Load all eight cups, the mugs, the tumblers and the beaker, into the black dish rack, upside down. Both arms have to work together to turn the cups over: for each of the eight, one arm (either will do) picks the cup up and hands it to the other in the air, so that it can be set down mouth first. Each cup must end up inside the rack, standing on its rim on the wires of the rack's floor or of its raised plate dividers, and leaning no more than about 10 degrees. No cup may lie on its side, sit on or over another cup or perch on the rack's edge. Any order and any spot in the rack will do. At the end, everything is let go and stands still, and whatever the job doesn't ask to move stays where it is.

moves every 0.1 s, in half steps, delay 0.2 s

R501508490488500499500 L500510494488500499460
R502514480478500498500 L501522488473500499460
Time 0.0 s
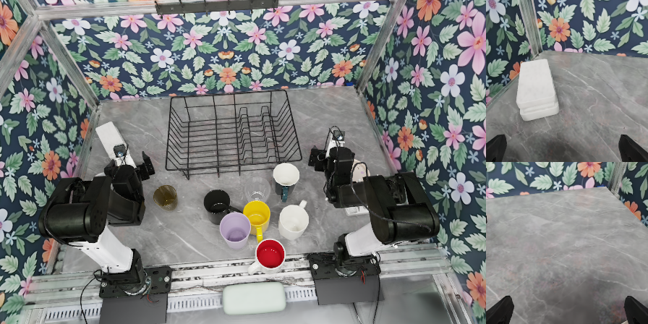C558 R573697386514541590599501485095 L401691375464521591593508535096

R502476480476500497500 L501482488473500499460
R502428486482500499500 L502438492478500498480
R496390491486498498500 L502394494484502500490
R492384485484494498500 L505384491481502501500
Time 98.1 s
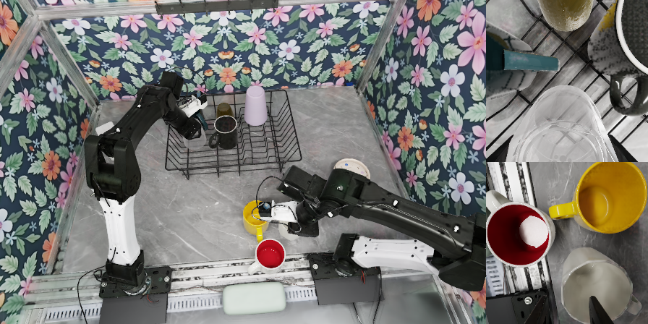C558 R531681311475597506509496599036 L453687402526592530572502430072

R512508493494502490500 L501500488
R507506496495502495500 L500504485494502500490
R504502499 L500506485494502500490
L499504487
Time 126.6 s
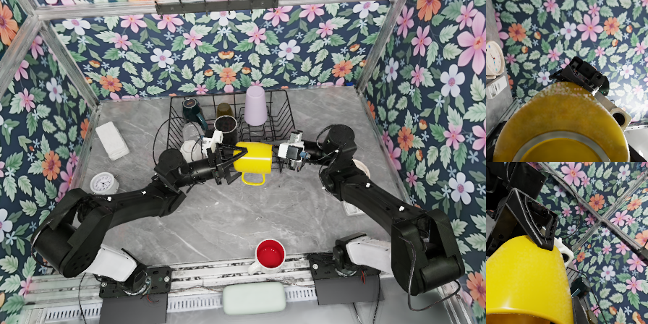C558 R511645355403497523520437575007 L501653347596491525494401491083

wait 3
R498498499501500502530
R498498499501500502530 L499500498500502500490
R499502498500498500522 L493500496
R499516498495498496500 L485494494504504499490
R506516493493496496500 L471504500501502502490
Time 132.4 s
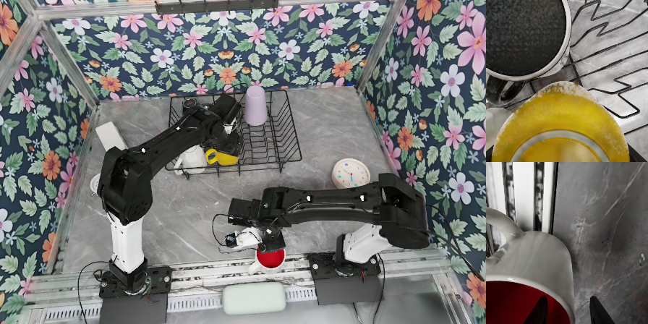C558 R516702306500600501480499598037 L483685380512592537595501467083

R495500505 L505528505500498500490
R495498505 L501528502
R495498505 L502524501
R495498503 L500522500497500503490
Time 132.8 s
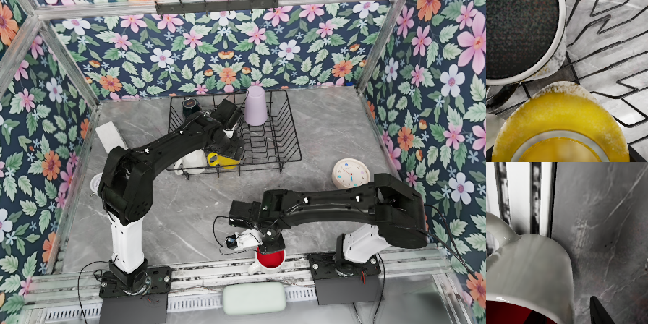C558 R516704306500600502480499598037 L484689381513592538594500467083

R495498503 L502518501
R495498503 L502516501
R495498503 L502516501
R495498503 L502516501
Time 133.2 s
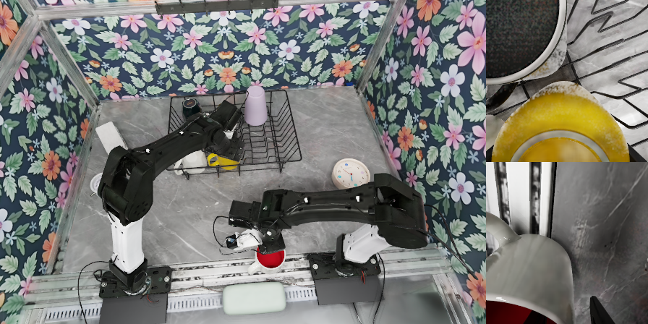C558 R516704306500600502480498598037 L484690380513592538594501467083

R495498503 L502516501
R496498501 L502516501
R496498501 L502514501
R496498501 L502510501
R498498501
R498498501
R498498501
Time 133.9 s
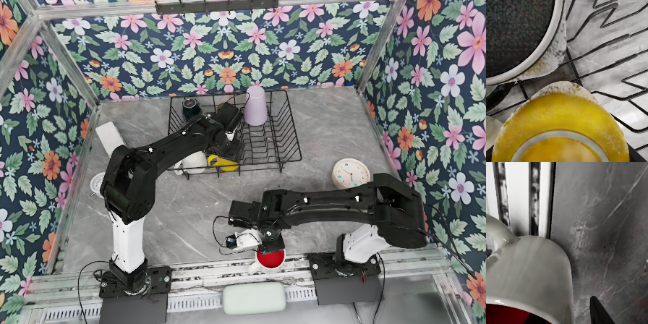C558 R516704306500600502480498598037 L484692380512592537594501467083

R498498501
hold
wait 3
R500500500500500500464 L499500498498500499514
R500500500500500500464 L497500497498500501513
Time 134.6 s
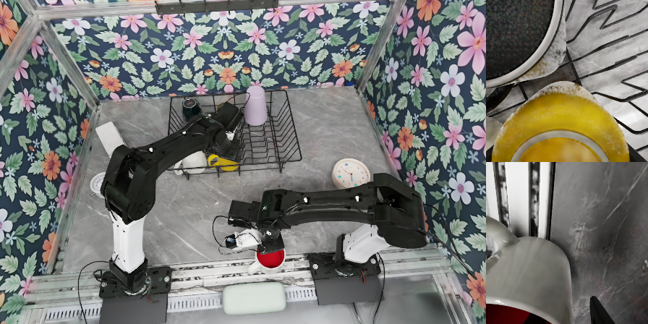C558 R516704306499600502480498598037 L484692381512592537594501467083

R502500499498500499485 L492492485495500503512
R503498497498498499493 L482490470490498506500
R495488496497498503493 L478468454488498505500
R486478498496496507493 L480436446489498503500
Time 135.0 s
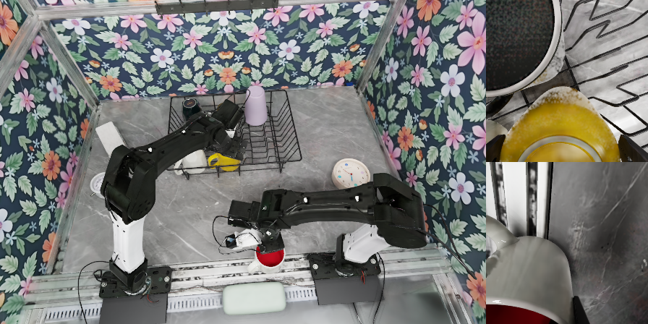C558 R516704306500600503480497598008 L485690382512591539594501467095

R441456519498494537493 L499406460499492483500
R400436536500492565493 L515394475508488465500
R369406575513488599493 L533406485507480440500
R345376602526482628493 L551422496504476418500
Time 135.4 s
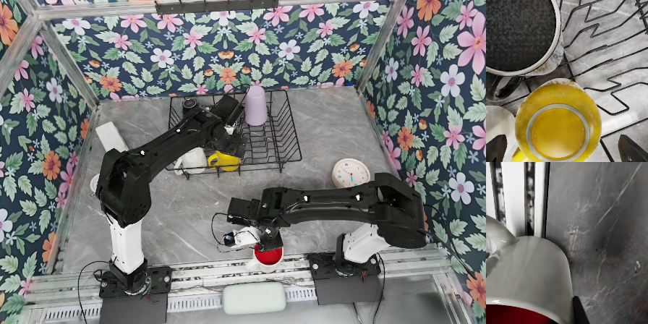C558 R513702308495600503481496598008 L485681379515591540595498469095

R368350621544478633493 L557436497501476401500
R394332624559476629493 L558438502498476389500
R429306617578474620493 L548424491496484382500
R453280609594474616493 L543404481497490379500
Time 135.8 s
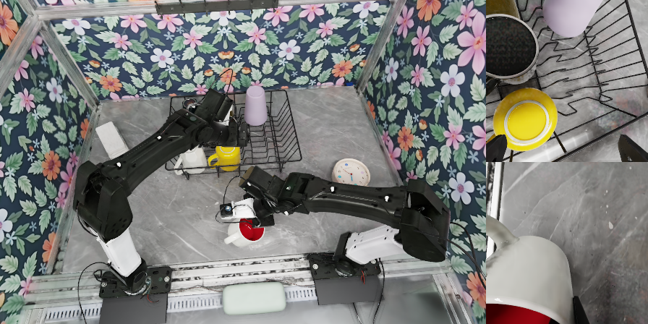C558 R499691325449585514488477597008 L491669378540578548592465481095

R485256591609476606493 L530388454495504378500
R510240574624478597493 L518378435495514378500
R535250545629484582493 L502384405495528386500
R554264523628488569493 L488392380494538395500
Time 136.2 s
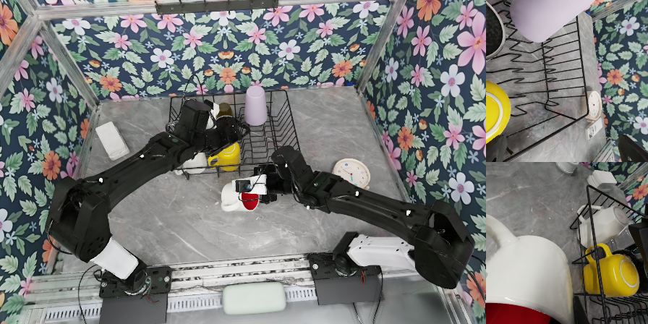C558 R499674344420549535502443582008 L494662374570550552562422492095

R548308501606492553493 L475414366493542413500
R540346491585494538493 L469434360495544430500
R520384481561494528493 L469466387495536453500
R510410480543492523493 L473496413491526473500
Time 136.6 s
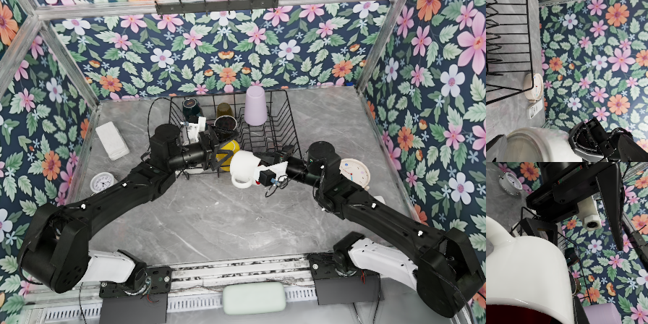C558 R507654353414511549519417552008 L491653359590514542518402496095

R505420481536494520493 L484504448496518486500
R505422483532496519494 L489506466498512493500
R504422485532496519494 L494504477501510496500
R504422485532496519494 L493508481502506499500
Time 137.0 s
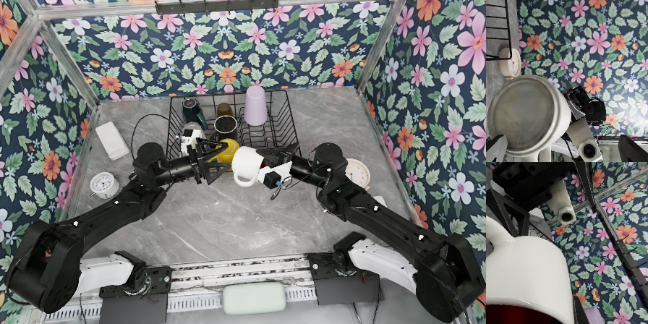C558 R508652353412505548520413545008 L488651348594502533502400500095

R504422485532496519494 L492512483502506499500
R504422485532496519494 L492512483
R506426487530498519494 L495510488
R505434491527498516494 L496502491
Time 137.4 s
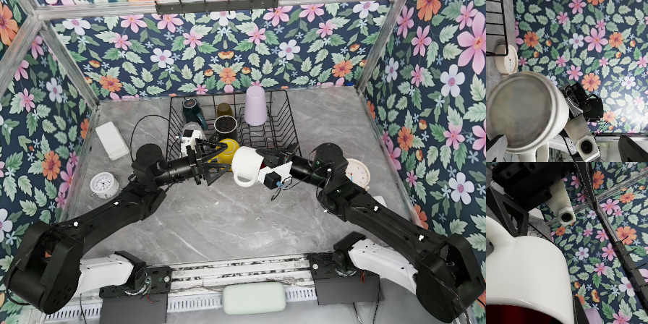C558 R508651352412504547520413544008 L488651347595500531501400500095

R504450495521500514494 L499500496
R502464499516500511494
R500474500510502507494
R500482500507502504494 L499504502
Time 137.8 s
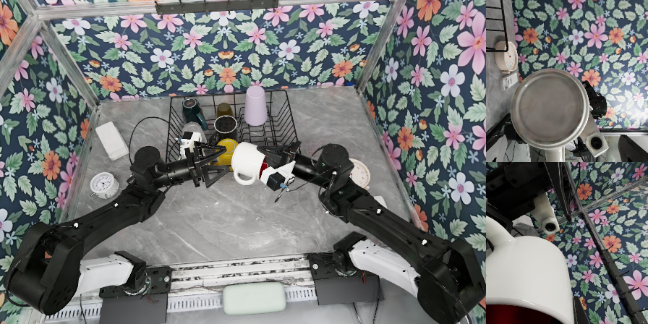C558 R508644351411495545524410537008 L487651346596499529500400498095

R499490502 L499504502
R501494502 L499504502
R501496504 L499504502
R501498504 L499504502
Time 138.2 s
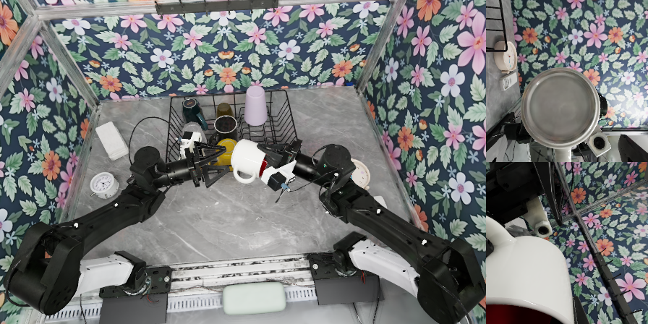C558 R508642351411492545526410534008 L487651346596499529500400498095

R501498504 L499504502
R501498504 L499504502
L499504502
hold
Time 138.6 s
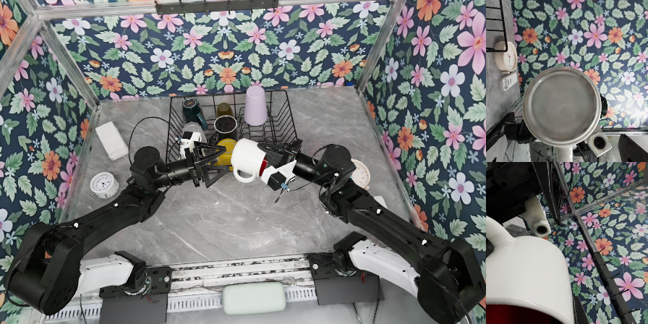C558 R509642351412491546526409533008 L487651346596499529500400498095

L500504500
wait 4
L511498505
L522494510501500498500
L541492516
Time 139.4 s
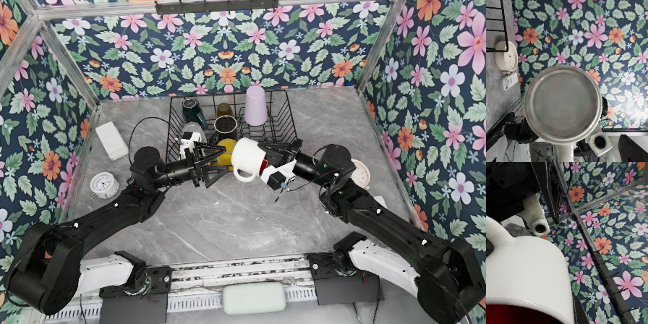C558 R509642351412491547526409533008 L487652346596500530500400498095

L557486520
L563474520508500494500
L562470522508498494500
R497498495 L557474512508502494500
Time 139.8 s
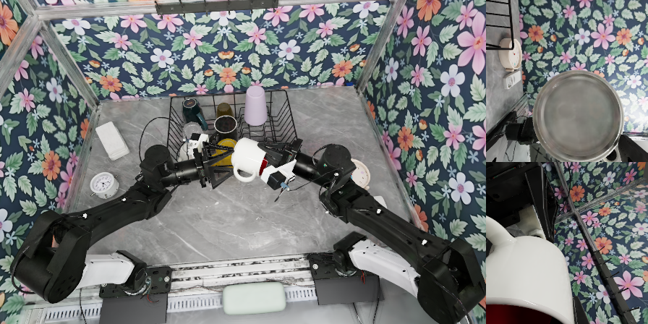C558 R509642352412492547527409533008 L492655348596502529502400502095

R494496490501492502494 L551480504505504495500
R496494491501494502494 L529482506505502497500
R498494493 L517482505505500497500
R497494495 L512482503
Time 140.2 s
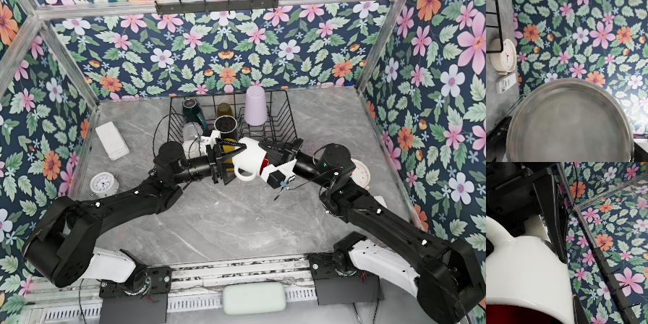C558 R509643352413493548526410534008 L500653349596501528501400501095

R500494500 L510484503
R500494500 L510484503
R500494500 L510484503
L508486502
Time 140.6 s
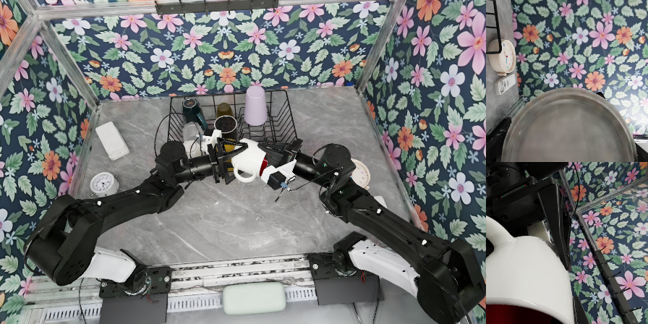C558 R509642351412492546526410534008 L501653349596501528501400501095

L506492502
R501506502 L502496501
R501506502
R501508502
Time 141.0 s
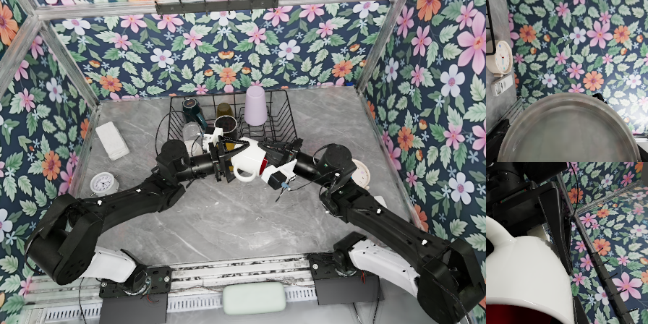C558 R509641351412490546527410533008 L502652350596500528500400499095

R501508502
R499506502
R499506502
R501506502
R501506502
R499506502
R499506502
R501506502
R501506502
R499506502
R499504502
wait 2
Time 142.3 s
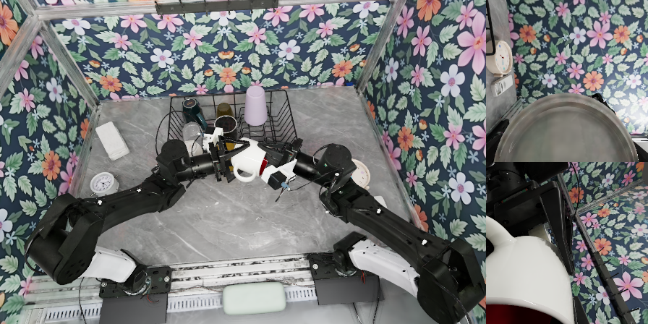C558 R509641351412491546527410534008 L502652350596500528500400499095

hold
hold
L500498500501500498460
L500498500501500498460
L500500500500500500460
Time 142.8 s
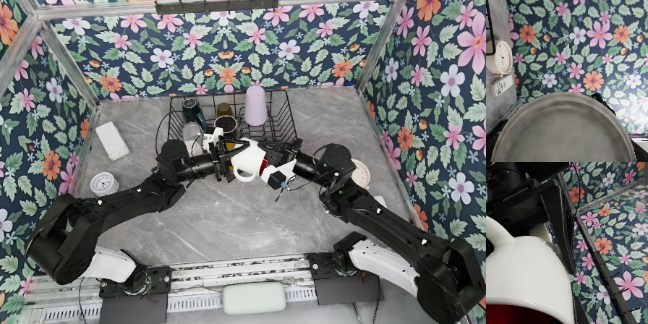C558 R509642351412491546527410534008 L502651350596500528500400499090

L500500500500500500460
L500500500500500500460
hold
hold
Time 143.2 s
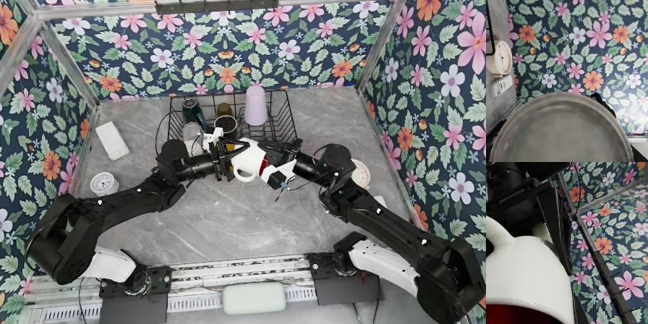C558 R509642351412491546527410534008 L502651350596500528500400499086

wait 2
R501502498500500500530
R499504498501498498530 L501500498
R507512490495496496521 L496500499500502500490
R513528483490492493500 L488490499503504497490
R535534470486492492500 L474496509502502499490
R555540461482490491500 L461502520502500501490
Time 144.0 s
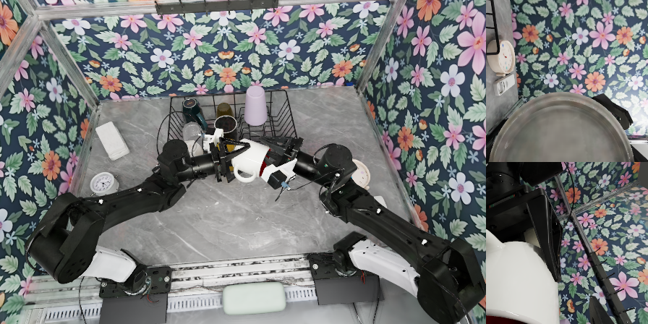C558 R509640351412489546528409532036 L502653350596501527501400501086

R566550473465498492500 L461518556504486514490
R564560487448506494500 L468536583505476526490
R547582524410516495500 L501548615513466549490
R537594552382526498500 L522546641525460565490
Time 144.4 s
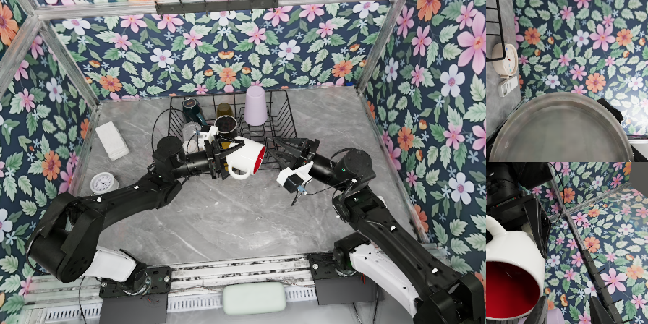C558 R519636347414486548531409529037 L498655354596504529504400501086

R535596566365538501500 L533548649538464588490
R543604570358548503500 L534560636543472604490
R553616556356558503500 L525570609543486618490
R561622540356562501500 L512572589541496626490
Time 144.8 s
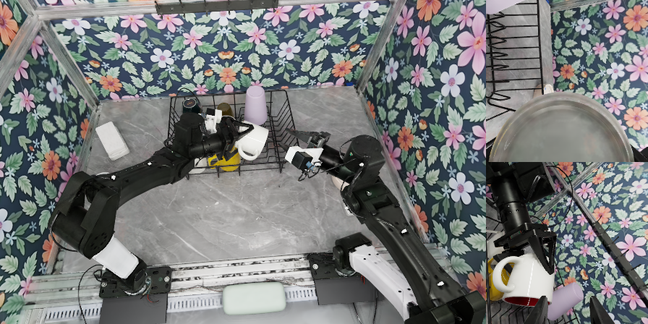C558 R525635354421504561539427556037 L503662376583530547536407495086

R570620516363568499500 L495564563538506629490
R579616499366572495500 L483554545536516631490
R580602481379572495500 L479536529532522621490
R580588473390570494500 L480522519529526612490
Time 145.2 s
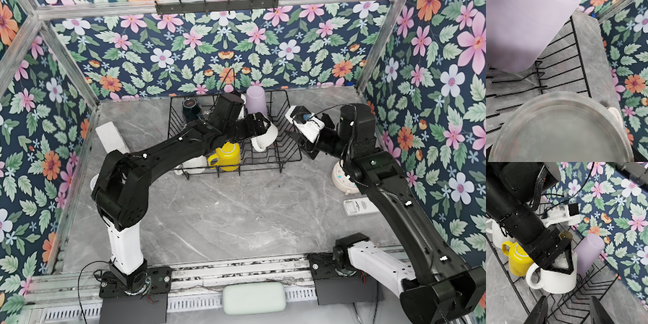C558 R531640366440539570561467571037 L510672390556561556581445480086

R560572473416552495500 L487502515523520579490
R542554477438536497500 L496486515519514549490
R527552472455520498500 L490478512513506527490
R519552470464510496500 L487476511511502513490
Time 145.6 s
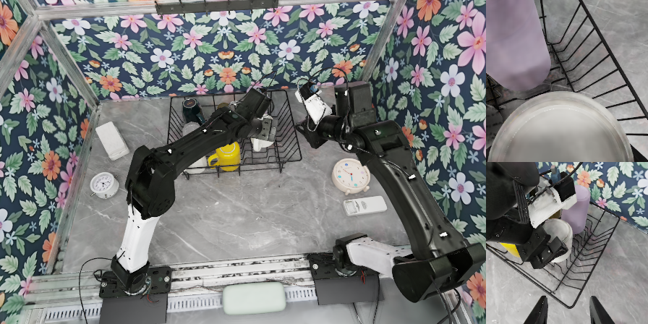C558 R539642369460563567582491557037 L513676394532574559592490462086

R515554469470504496500 L485476508508498508490
R513552470472502496500 L488478507507498504490
R510548472474500497500 L490476506508496502490
R508548471474500497500 L492476506506496502490
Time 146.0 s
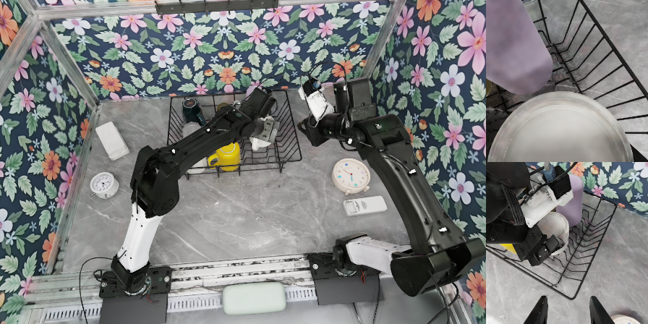C558 R541642369464567565585495552037 L513676394528575560591499459086

R506544473476498497500 L494476507506496500490
R503538476480498498500 L496476505
R501528482486498498500 L497482503
R497520487490496499500 L499484502
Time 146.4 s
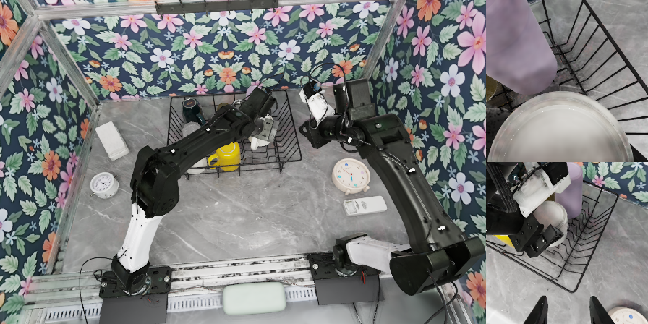C558 R542645367466571562586497551037 L512675395526575561592501460086

R498514491494498500500 L500486500
R497510495 L500486500
R498504499 L500486500
L500486500
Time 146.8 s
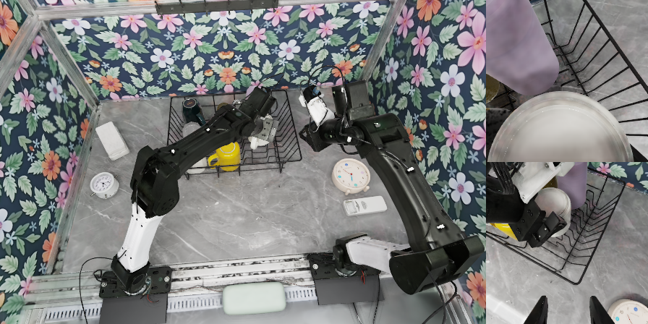C558 R542648365466574557585500552037 L512675395525575562592502460086

L502486501
L500486500
L502486501
L502488501
L502492501
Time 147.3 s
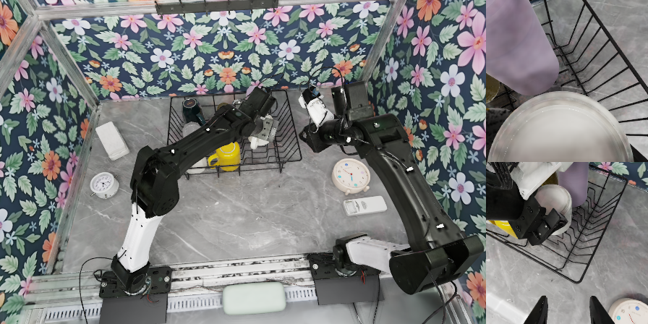C558 R542648365465575557585500552037 L512674395525574562592501460086

hold
hold
hold
hold
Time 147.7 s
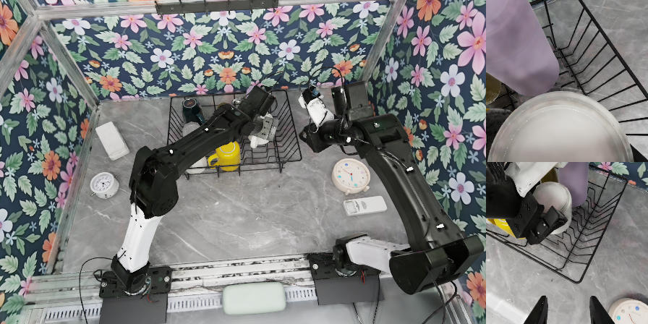C558 R542648365465575557585500552037 L512673395526574562592501460086

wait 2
L503506513503502497490
L504510524505504495490
L499526525
L496544520500502500490
L488556511496500505490
L488556505494500507490
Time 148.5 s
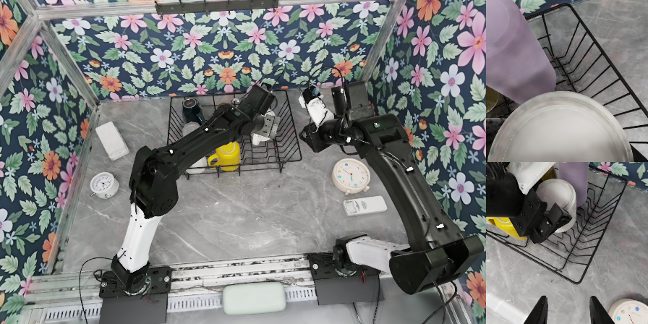C558 R542648365465574557585500552037 L513672397529570565591500460086

L491554502494502507490
L491552502494502507490
L491548502494502507490
L491546502492500506490
